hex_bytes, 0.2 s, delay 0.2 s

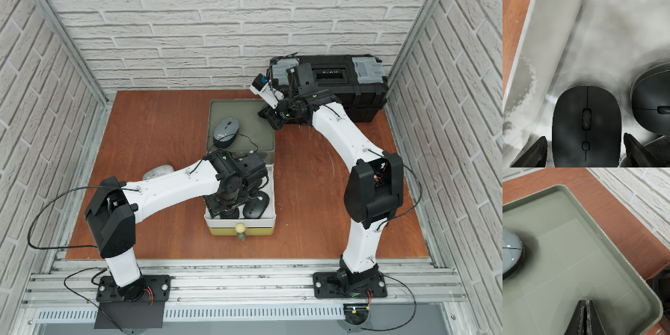R 24 686 597, -63 65 42, 54 -3 84, 0. L -85 798 349, -11 98 14, 90 4 43, 70. Camera 908, -1 86 51, 100 2 0

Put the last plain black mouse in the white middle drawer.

8008008007F480080BFFF7B57F06747859448CF4A9
